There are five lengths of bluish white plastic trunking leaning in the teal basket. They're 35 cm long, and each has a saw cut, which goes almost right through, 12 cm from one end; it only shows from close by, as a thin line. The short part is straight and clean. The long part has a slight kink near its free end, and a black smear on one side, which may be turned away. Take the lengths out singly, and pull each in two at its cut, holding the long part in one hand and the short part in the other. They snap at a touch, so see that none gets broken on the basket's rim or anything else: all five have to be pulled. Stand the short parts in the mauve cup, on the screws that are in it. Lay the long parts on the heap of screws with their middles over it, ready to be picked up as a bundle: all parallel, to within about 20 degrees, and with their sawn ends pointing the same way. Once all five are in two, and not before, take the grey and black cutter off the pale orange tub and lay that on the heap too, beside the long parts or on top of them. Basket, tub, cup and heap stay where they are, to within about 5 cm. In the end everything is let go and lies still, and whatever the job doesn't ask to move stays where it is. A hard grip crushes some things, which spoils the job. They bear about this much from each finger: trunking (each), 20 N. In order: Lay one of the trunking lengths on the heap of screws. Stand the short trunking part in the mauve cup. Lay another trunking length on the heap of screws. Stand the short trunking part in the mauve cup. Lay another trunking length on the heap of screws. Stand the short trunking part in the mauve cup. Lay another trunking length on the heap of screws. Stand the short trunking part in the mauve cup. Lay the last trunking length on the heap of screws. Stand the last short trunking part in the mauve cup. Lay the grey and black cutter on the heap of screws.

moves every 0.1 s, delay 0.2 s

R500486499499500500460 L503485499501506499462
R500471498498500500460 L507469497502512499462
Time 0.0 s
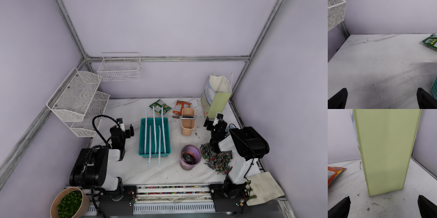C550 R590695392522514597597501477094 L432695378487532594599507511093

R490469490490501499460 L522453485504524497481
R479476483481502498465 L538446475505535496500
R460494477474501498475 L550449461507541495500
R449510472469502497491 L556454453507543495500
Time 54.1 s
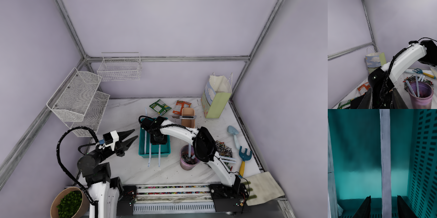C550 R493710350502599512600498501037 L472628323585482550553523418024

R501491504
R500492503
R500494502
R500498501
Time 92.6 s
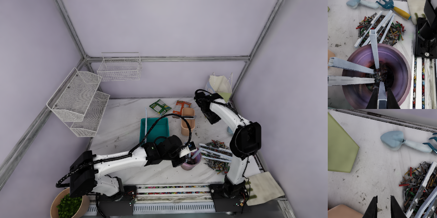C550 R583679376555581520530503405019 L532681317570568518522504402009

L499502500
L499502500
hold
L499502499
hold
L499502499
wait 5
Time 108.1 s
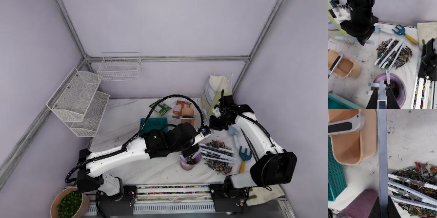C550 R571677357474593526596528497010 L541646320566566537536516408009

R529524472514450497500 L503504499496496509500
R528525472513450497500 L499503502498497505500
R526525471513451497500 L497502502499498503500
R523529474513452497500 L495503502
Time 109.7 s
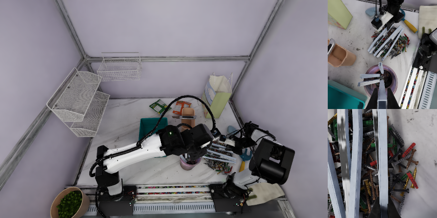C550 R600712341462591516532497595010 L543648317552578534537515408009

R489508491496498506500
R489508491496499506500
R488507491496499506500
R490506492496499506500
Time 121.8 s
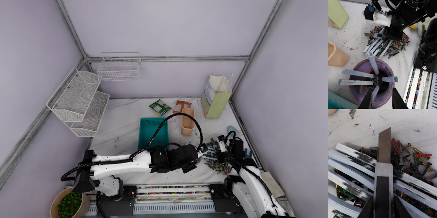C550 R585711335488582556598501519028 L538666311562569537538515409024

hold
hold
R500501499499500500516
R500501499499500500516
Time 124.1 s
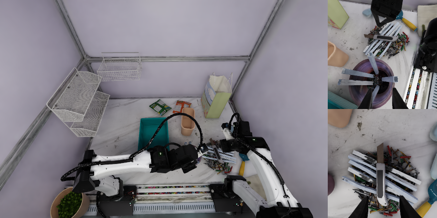C550 R586687336492591541598500518043 L538666311562569537538515409024

R499498499
R499497499
R499497500
R499498500
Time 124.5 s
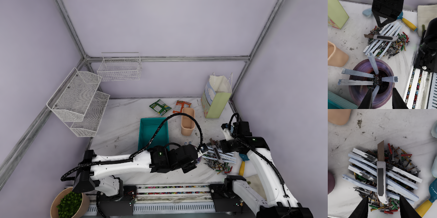C550 R586687335492591540598501518043 L538666311562569537538515409024

hold
hold
hold
hold
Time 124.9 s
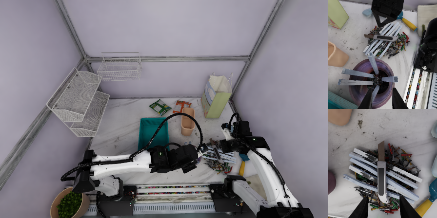C550 R586687335492591540598501518043 L538666311562569537538515409024

hold
hold
hold
hold
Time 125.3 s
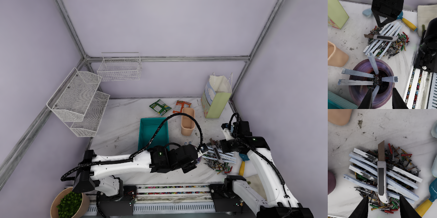C550 R586687335492591540598501518043 L538666311562569537538515409024

hold
hold
hold
hold
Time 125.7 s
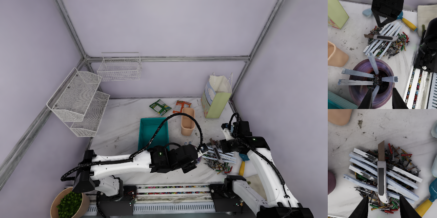C550 R586687335492591540598501518043 L538666311562569537538515409024

hold
hold
hold
hold
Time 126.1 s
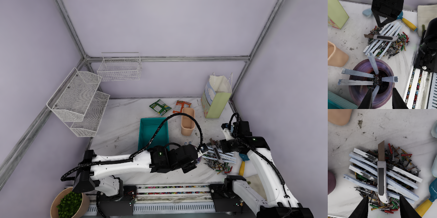C550 R586687335492591540598501518043 L538666311562569537538515409024

done
